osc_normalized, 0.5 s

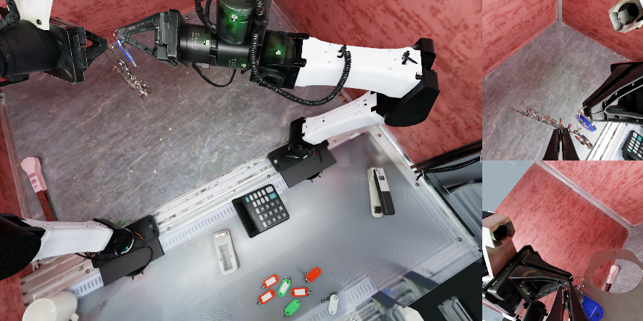R 206 -5 439, 53 84 13, 52 -20 -83, 2. L 214 44 438, 48 -58 -66, -77 -64 0, 2. Camera -142 -30 714, 27 -12 -95, -47 -88 -2

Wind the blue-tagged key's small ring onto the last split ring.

[0.005, 0.012, -0.011, -0.025, -0.039, -0.002, 1.00, 0.000, 0.000, 0.000, 0.000, 0.000, 0.000, 1.00]
